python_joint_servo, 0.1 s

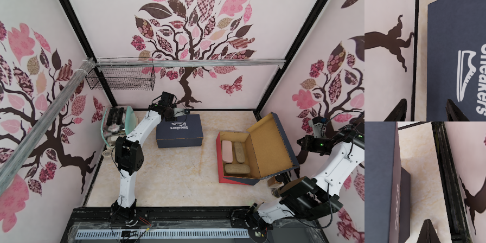R joints -50 92 105 -80 -33 -36, 285 -504 297, 63 10 -77, -6 -98 -18, 0. L joints -20 121 117 -42 3 70, 532 102 203, 62 -27 -73, -77 -7 -63, 46. Camera -102 31 887, 64 2 -77, 4 -100 0
right.servo_j([-0.874, 1.604, 1.834, -1.403, -0.570, -0.630])
right.gripper.move(0.000)
left.servo_j([-0.354, 2.114, 2.035, -0.740, 0.047, 1.229])
left.gripper.move(0.046)

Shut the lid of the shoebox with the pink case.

right.servo_j([-0.848, 1.592, 1.765, -1.307, -0.611, -0.611])
left.gripper.move(0.047)
